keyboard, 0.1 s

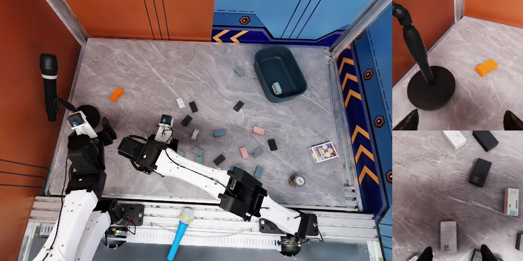R -106 751 205, 12 82 56, 98 0 -21, 50. L -359 686 245, -33 39 86, 93 0 36, 85. Camera 818, 0 95 31, 100 0 0

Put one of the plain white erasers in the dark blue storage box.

R> a2 f5 w2 L> x1
